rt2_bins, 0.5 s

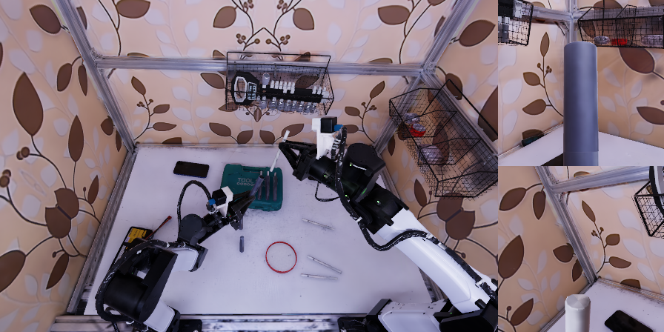R 338 -19 443, 69 73 -1, 66 -63 -40, 8. L 311 67 255, 52 -82 26, -85 -53 1, 13. Camera -107 92 909, 63 -3 -77, -2 -100 3

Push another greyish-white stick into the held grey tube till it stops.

0 137 135 112 127 128 128 255 128 128 128 128 128 128 255
